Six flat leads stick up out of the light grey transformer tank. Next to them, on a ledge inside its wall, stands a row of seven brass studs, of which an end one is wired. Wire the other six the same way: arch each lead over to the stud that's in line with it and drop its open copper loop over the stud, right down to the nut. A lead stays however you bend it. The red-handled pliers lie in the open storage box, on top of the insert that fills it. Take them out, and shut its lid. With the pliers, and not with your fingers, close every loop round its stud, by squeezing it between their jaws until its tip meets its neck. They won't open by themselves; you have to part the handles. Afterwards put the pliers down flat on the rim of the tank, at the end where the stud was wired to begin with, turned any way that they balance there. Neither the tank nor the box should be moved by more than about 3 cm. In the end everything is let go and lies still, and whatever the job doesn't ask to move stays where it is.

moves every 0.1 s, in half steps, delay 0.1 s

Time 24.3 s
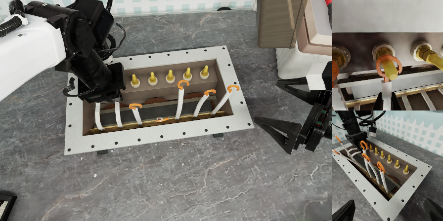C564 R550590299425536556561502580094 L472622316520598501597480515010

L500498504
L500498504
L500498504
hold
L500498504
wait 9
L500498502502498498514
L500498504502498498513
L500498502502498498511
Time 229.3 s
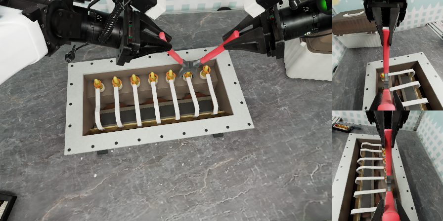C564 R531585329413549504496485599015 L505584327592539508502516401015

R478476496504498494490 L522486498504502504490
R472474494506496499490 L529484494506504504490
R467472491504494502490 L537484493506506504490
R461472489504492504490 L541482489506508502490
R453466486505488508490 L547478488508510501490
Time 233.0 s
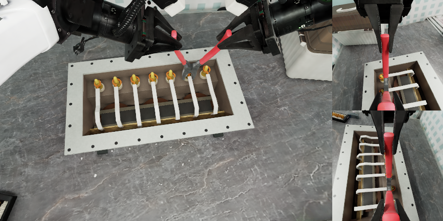C564 R528583328420560506496484599015 L509582327588547508500517401015

R496494504
R498494504
R496494504
R496494502
R498494504
R498494504
R498494502
R496494502
R496494502
R498494502
R504498500499498506490 L494504499501500492490
R510500499499498508490 L488504497499502484490
R512504495495498510490 L484506495498504476490
R517506491493500511490 L482506495496506472490
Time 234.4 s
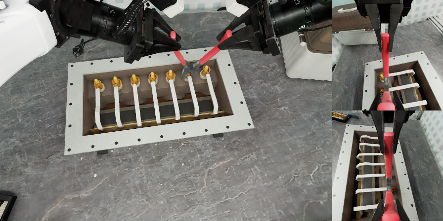C564 R528583328419558506495483598015 L508583327589544510501519402015

R521506488491500511490 L483504491493508467490
R525506484487500511490 L483502487491510465490
R521480484485502509490 L487474489490508471490
R517456485483502507490 L493448491490508479490
R515436489484502505490 L497426494487506485490
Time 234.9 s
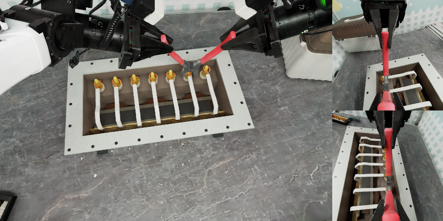C564 R530583329416554506495481598015 L505583327594532509502521402015

R511422491484502505490 L496412496489506487490
R521450486480504502490 L507440493483508489490
R532484481474506500490 L521476488477510488490
R544510480470508497490 L533502489473512490490
R550520482470508495490 L545514494473512490490
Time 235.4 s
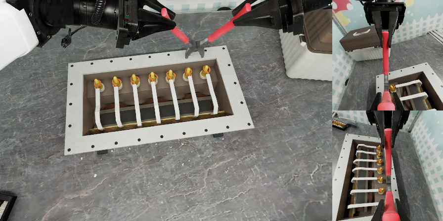C564 R534570330415552509496476597015 L507571329595529509502526403015

R551518488472510494490 L546512498477512488490
R547516488476508494490 L542510500479512488490
R539514487476508494490 L534508499481512488490
R527518488478506496490 L522512498483510491490
R515524487480504498490 L510516495482508495490
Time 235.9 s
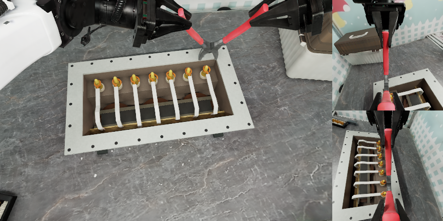C564 R541570331416553511498477597015 L514572331596526506499524403015

R509530489480504500490 L504522494484506497490
R507536491480502502490 L502526494484506497490
R507538491482502502490 L502528494486506499490
R505538488482502502490 L501528494486506499490
R505534486480502502490 L501524492484506497490
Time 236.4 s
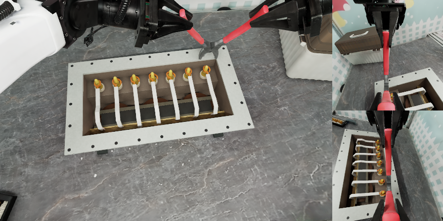C564 R541573332415552511498476597015 L514574332596528507500526403015

R507526485480504500490 L503520490484508495490
R507520483478504498490 L503514488484508495490
R508520481478504498490 L503514488485508493490
R508520481478504498490 L503512486483508493490
R508520481478504498490 L503512486483508493490
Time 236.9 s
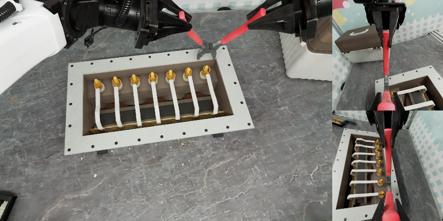C564 R541574333415551511498475597015 L514575332596529508500526403015

R508516481478504498490 L503512488485508493490
R505514482482502498490 L503506490486508495490
R503510486486502499490 L501504492490506495490
R501508490490500499490 L499500494496504498490
R499508494 L498498496
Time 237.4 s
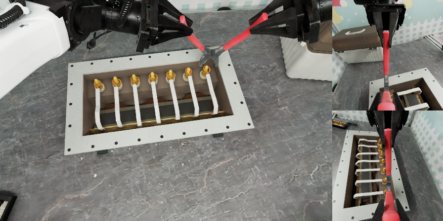C564 R542575331415552509500483598015 L514577331596526503498519402015

R498506498
R498506498
R498506498
R498506500
R500506500
R500504500
hold
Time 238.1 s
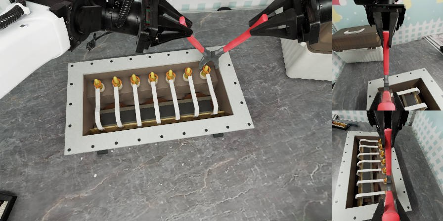C564 R542576331415552508500484599015 L514577330596527503498517401015

L500496500
L500496500
L500496500
L500496500
L500496500
L500496500
L500496500
R500508500 L500504500
R500514500 L502512500502500502490
R500522500502502498490 L502522500
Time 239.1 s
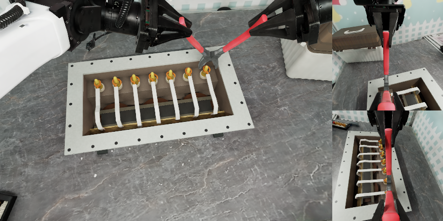C564 R542576331415552508500484599015 L514577331596527503498518402015

R500528500 L502528500
R500528502 L504532500500498504490
R500520502504504496490 L506526502
R494508501507504493490 L512514501503498508490
R488500501505504488490 L518506500503500510490
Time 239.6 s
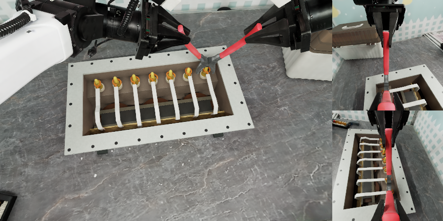C564 R541582331414551507499485599015 L514583330596529503499516401015

R484490499505504484490 L524496498503500514490
R482486497505506484490 L528492496503500514490
R478480494505502488490 L531488493505502512490
R473478492507500493490 L533484489505504508490
R469476491506498497490 L537484485506506504490
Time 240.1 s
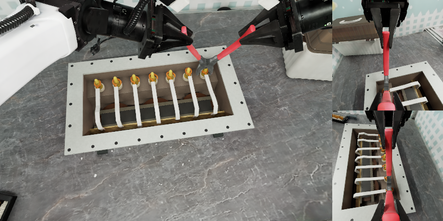C564 R539582331418557508499485599015 L515583331593536504498516401015

R463476489506496501490 L540482481506510502490
R457472488506494504490 L544480480508512501490
R453468488505492508490 L548476476508514499490
R447466486507488511490 L553472472508516497490
R441464483507486513490 L559470469510516495490
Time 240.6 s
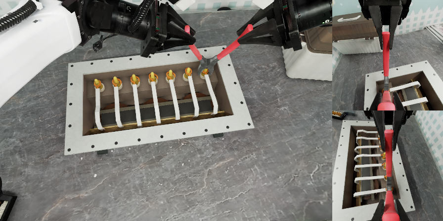C564 R538582331421560509500485599015 L517583331592538504498516401015

R441466483507486515490 L559472469510516495490
R443466483507486515490 L557472469510516495490
R451474484505488514490 L551480472508514495490
R459482485505490512490 L542486475508512495490
R463488487505492510490 L538494479508510497490
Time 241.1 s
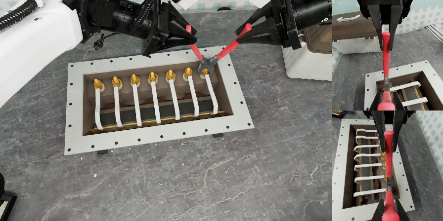C564 R538582331422561509500485599015 L517583331592539504497516401015

R469496487505492508490 L532500481506508497490
R475502488505494506490 L527506484506506499490
R479506490505496506490 L523512486506504501490
R481508490504496504490 L523512486
R485504491 L517508489502502502490
R489500493502498502490 L513504493502500504490
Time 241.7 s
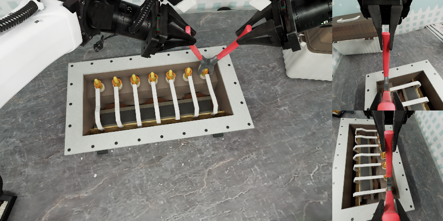C564 R538583331422561510500484599015 L517583331592538504497518402015

R491500493 L513504493
R494498496502500500490 L508502495500498504490
R498494496 L504498498499496506490
R500494496502500498490 L504500498499496506490
R500494496 L504500496499496506490
R500494496 L506500495499496506490
R498494496 L506500495499496506490
R498494496 L506498495499496506490
R500494498 L506498495499496506490
R498494498 L504500498499496506490
R498494498 L504500498499496506490
R500494498 L502500498500496504490
R500494498 L502498498
R498494498
R498494498
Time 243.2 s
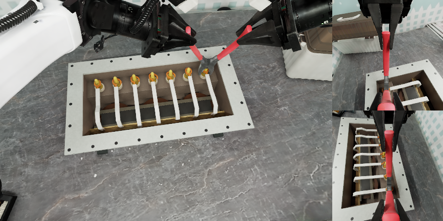C564 R538583331422561510500483599015 L517583331592540505498518402015

R498494498
R498494498
R498494498
R498494498
R498494498
R498496498
R498496500
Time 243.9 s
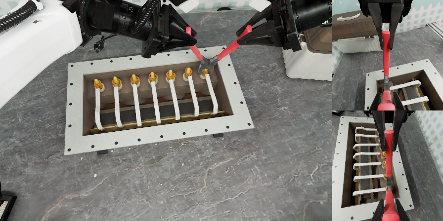C564 R538583331422562511500483599015 L517583331591540505498518402015

R498496500
R498496500
R498496500
R498496500
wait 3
R504500502499500506490 L496502502498500496490
R510502505501500508490 L492502503499502490490
R514504505501498512490 L488504505499502486490
R519506508501498514490 L485504507500504480490
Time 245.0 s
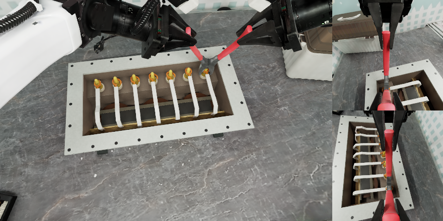C564 R538582330423562511499482598015 L517584330592539506498519402015

R519508508500496518490 L486506505498506478490
R523510512500496520490 L485504507498508476490
R519486510500496518490 L490480505500506482490
R515464509501496516490 L494454501499504488490
R511444509501496512490 L496434500499504494490
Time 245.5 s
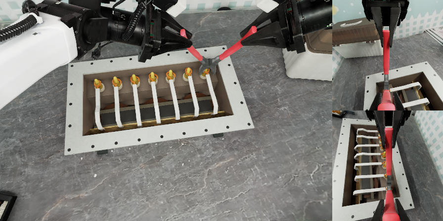C564 R540581330420559510500483599015 L515583330595530504498518402015

R509430507501498512490 L496420500
R486454505501494514490 L470442494498498498490
R460490501495490514490 L447476488494494501490
R440512501491488515490 L429496482492492503490
R429514506493488515490 L419498485492492503490
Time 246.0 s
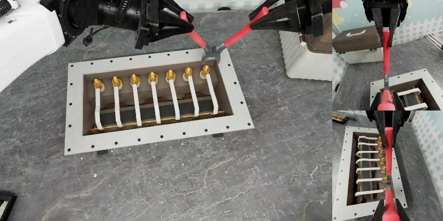C564 R538571329419558510498481598015 L512573328595529506500520402015

R427516510495488516490 L415500489494492501490
R429518510495488516490 L417502489496492502490
R433522510495488514490 L421504489496492502490
R439524513495488514490 L429506490496492502490
R449524514495490514490 L438508493494494501490
